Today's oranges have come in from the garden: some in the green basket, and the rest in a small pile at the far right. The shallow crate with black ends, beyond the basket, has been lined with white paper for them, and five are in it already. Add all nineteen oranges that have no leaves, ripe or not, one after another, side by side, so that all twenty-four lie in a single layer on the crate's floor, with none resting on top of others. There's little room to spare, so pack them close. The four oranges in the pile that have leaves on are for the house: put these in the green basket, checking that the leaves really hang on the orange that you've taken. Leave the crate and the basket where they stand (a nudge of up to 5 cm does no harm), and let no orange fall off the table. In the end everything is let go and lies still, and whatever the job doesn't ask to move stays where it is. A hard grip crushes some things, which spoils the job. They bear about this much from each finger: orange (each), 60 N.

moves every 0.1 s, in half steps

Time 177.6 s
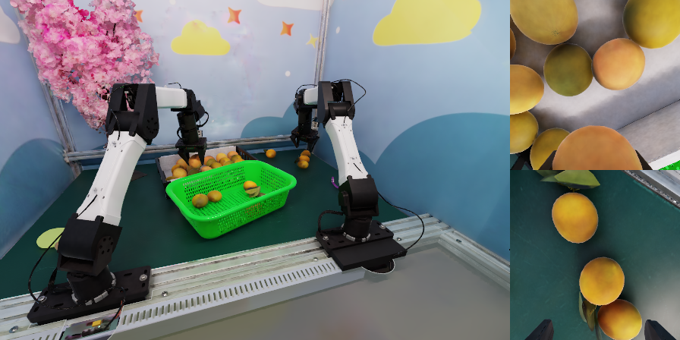C523 R557588511511595529577510437066 L443586458503599516600497501050

R515598525495494497500 L515576500484468496500
R514582525 L505562496491478496500
R512570521 L504564499495486497500
R509550518 L504568499496492499500
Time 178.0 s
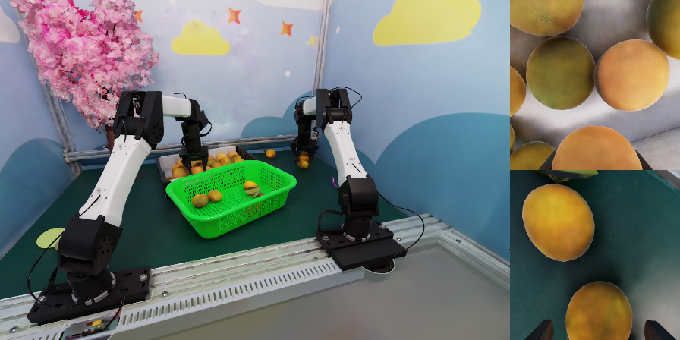C523 R559600514512596527578508438066 L444594457502599511599497512050

R507538517 L504568499
R505530511 L504554501
R506524507 L504546501
R506518505500498500495 L489532497
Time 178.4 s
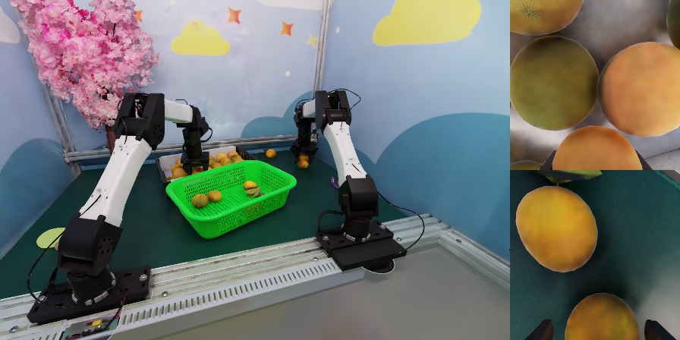C523 R559602515512595528578509438065 L444599458502599512599496514050

R506514505500498500495 L473524493
R505516503500498500490 L459522489
R504516501500498500490 L449514490
R504516499498498501490 L446502495
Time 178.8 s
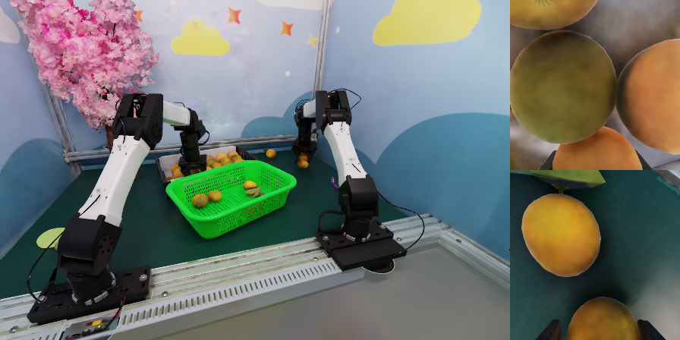C523 R560602516512595529578509438053 L442602457504599510599494513050

R503516495498500499490 L434502494
R500494492498500499490 L436502494500500506500
R499476490498500499490 L440504494500498508500
R498446486498500499490 L464502492500500508500
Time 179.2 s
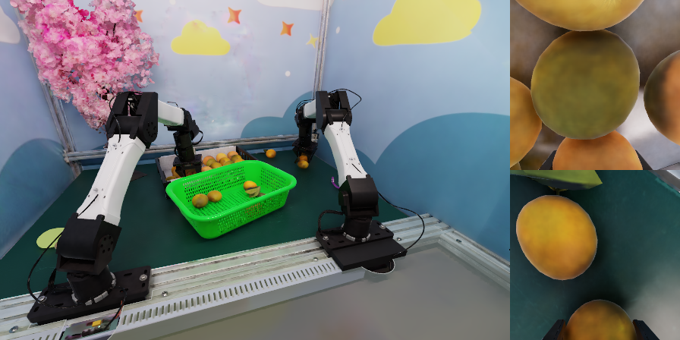C523 R560602515512595529578509438047 L438602457507599510599492513050

R498418480498500499490 L477502494501500510500
R499412482498500501495 L479502493499498511500
R491396476500498500495 L477502494499498511514
R484382467500496500495 L477500494499498511510
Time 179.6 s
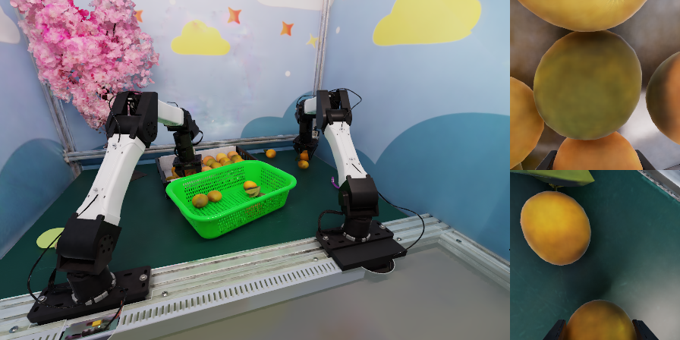C523 R560598513512596524578506438046 L437602457505599511599493513057

R484386467502496501505 L479500493498500509506
R478378459504496501500 L487500491
R463380450504496501500 L489498491
R449390438502494501500 L489484491
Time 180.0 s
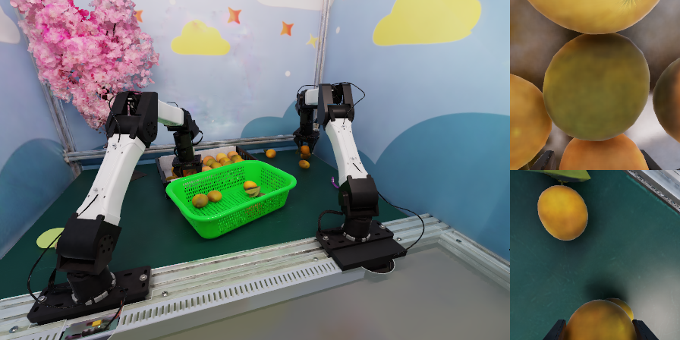C523 R558586508511596524579506440046 L437602457504599511599495513060

R441404426498494501500 L488468489
R443420419494496502500 L488440489
R448428421496498501500 L488410489
R465440437 L491412496
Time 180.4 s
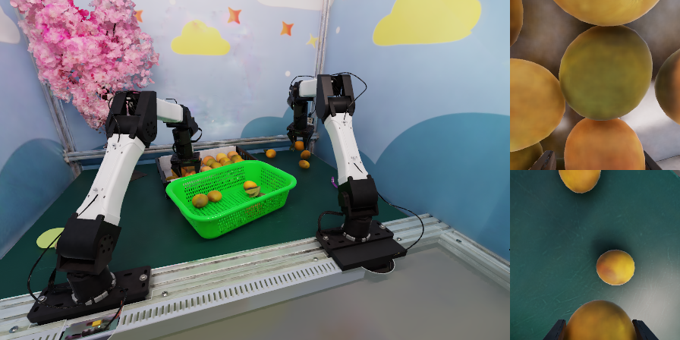C523 R549579498510597521582504443046 L435597457502600509599497514060

R466442441499500502500 L499404484
R462440442499500502500 L508406464
R465444445 L512418463
R456442434499500502500 L519424451
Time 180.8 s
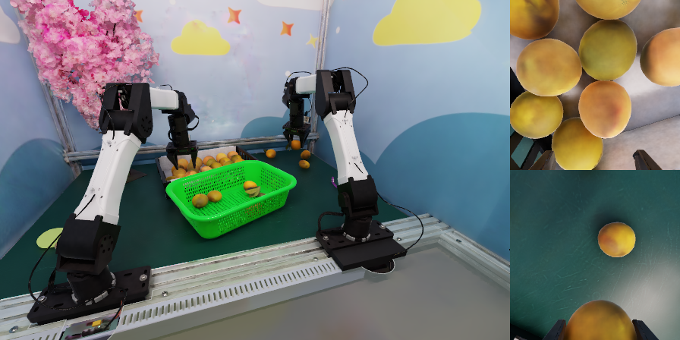C523 R544577492509598518583502445046 L434585453501599510599497514060

R452440427499498502500 L526436438
R447438418497498503500 L536446423505496496505
R444438414497498503500 L544448421511490495505
R443442412495498504500 L545454426520482490500
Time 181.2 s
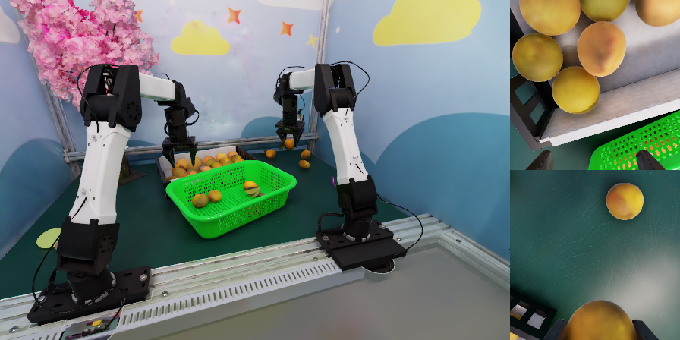C523 R535573483508598516585501448046 L437578439501600509599498516064

R447446411495498504500 L543454440530476487500
R449450411495498504500 L542462444535470486500
R449452411495498506500 L543466448539468484500
R449454411495500506500 L545474454541466482500
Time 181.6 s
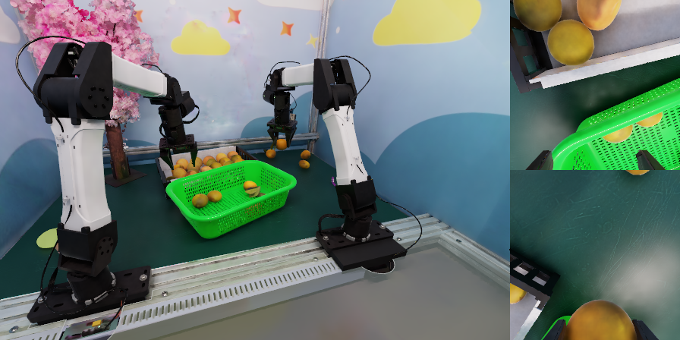C523 R525570472506599513588501452046 L442573425502598522596492527064

R449456411497500505500 L544478458540466480500
R449458411497500505500 L541486463539468478500
R449460411495500506500 L540492466538468479500
R452462412495500506500 L537498470534470480500
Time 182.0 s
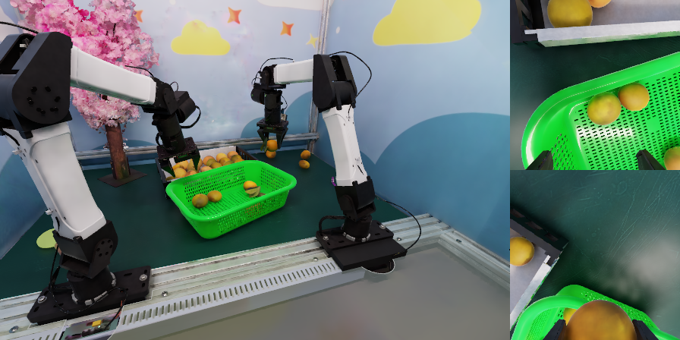C523 R515568461503599511589502455046 L446573414504593537591481537064

R453466411495500506500 L535502475532472480500
R455470409493500506500 L530506483528476481500
R455472409493500506500 L527510484526478482500
R455476411493500506500 L524510491522482483500
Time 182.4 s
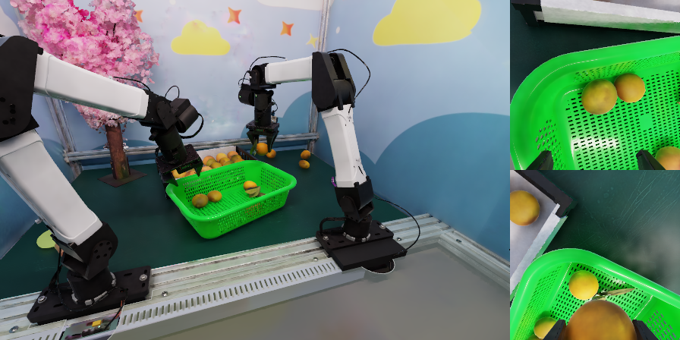C523 R505568450501600508591502459046 L450576407505589546586472544064

R456478413493502504500 L522510491520484484500
R456484413493502504500 L522508496519488486500
R458486414495502504500 L520508496517490487500
R477484436497504503500 L518500503514492490500
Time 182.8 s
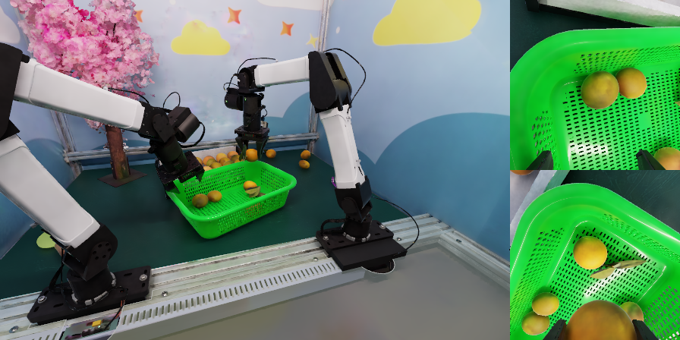C523 R497570438501600503592501462046 L451579404506586551582467547064

R480484445497504503500 L514498506512494490500
R480484452499504504500 L515496508510496493500
R480488452499504502500 L514500504508498493500
R486486458 L513500502507498494500
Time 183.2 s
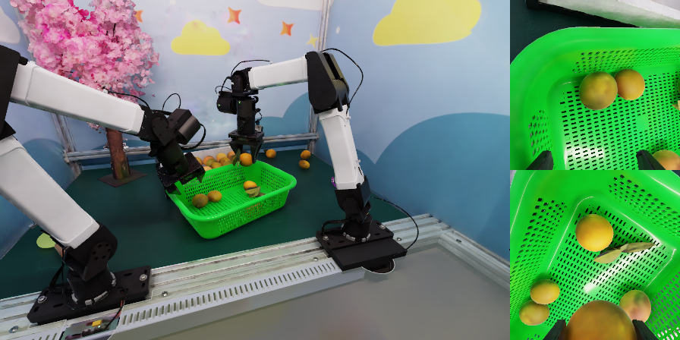C523 R492571432500600502593501462046 L452580404506584553580464548064

R489486464499504502500 L511498503507500494500
R494490471498504501500 L512496505507500494500
R495494470 L512496505507500496500
R493494469 L512496505505500496500
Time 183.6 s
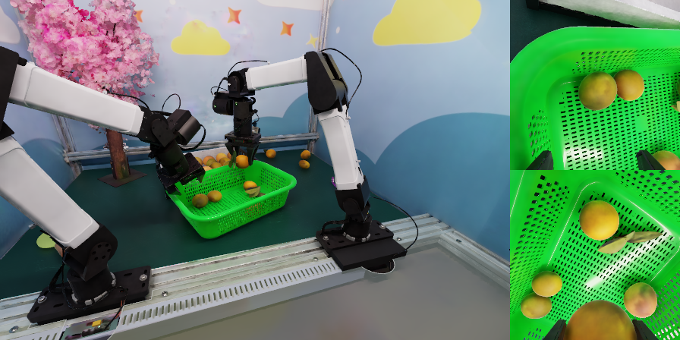C523 R490572429499600501592501462046 L452580404506584554580463548064

R495496470498502499500 L511498503505502496500
R497496474 L509498502
R499496473495502497500 L507500502
R499500473494502495500 L504498501
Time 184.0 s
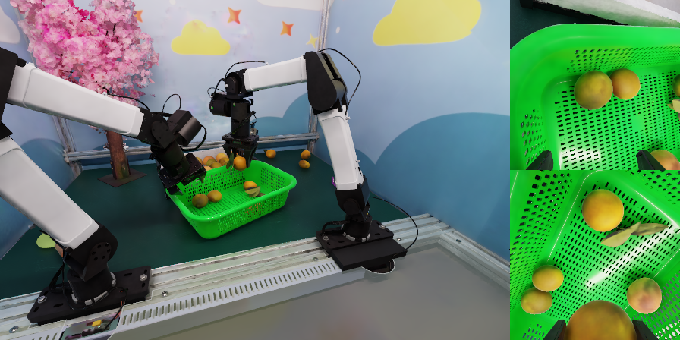C523 R488572427498600501593502462046 L453579404507583556580461547064

R502498477496502495500
R503496480
R506490486
R507490488
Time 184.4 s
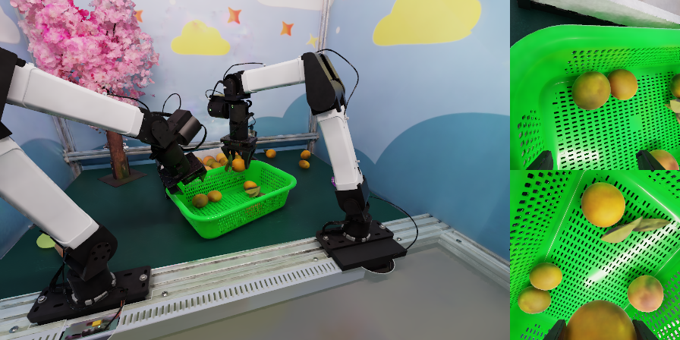C523 R487573426499600500593501462046 L453579404508582556579461546064

R509490487
R507490488
R509490489
R508490491
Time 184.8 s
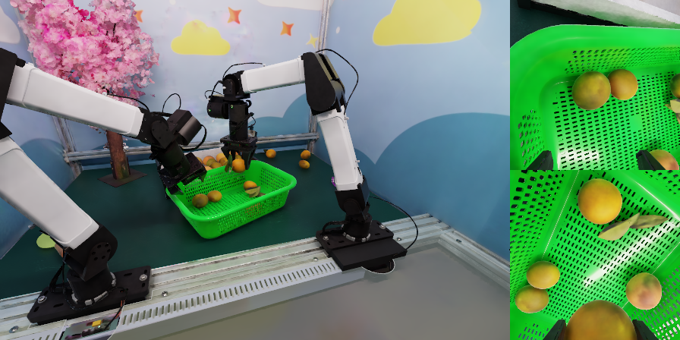C523 R487573424500600499592499462046 L453579404508582556579461546064

R505490496
R504490499
R500490500
R499490502
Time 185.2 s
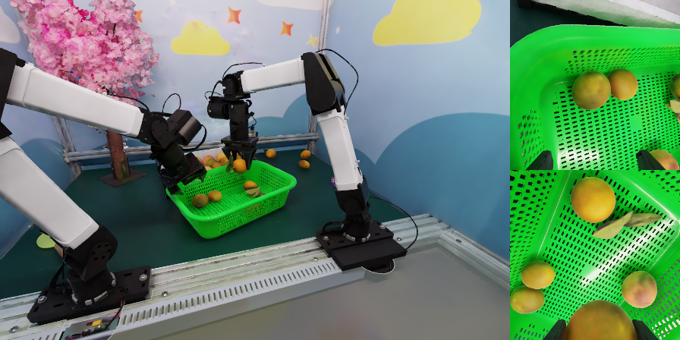C523 R488573424502600498592498461046 L453579404508582556579461546064

R497490503
R499492502
R501494502
R500496500
R500496500
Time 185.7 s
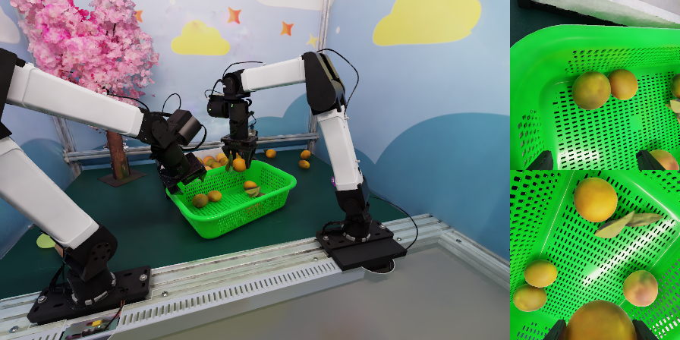C523 R488572424501600499592499461046 L453579404508582556579461546064

hold
hold
hold
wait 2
R500532500
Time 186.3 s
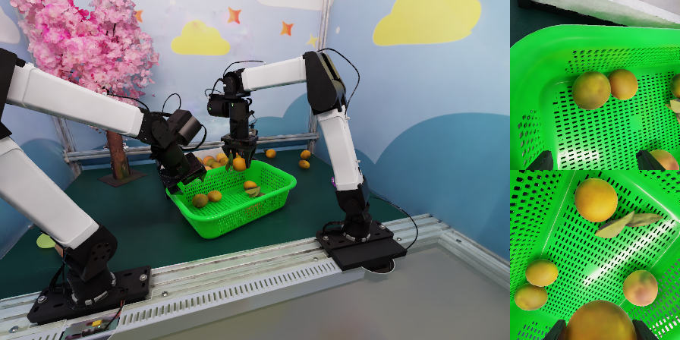C523 R488572424500600499592499461046 L453579404508582556579461546064

R502560499
R502584499
R494592502
R486574508
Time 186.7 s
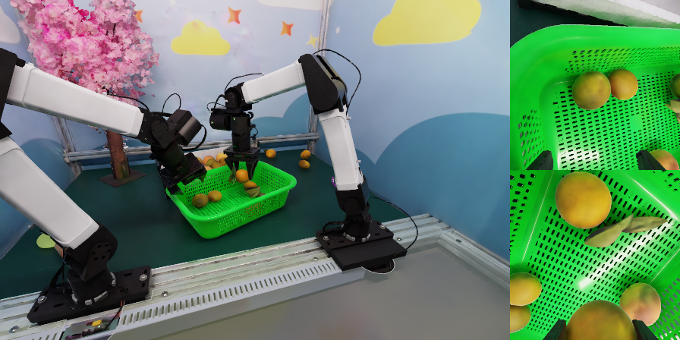C523 R490583423503600498592497461046 L453579404508582556579461547064

R484558509502500506500
R486568508
R489586505
R495594504
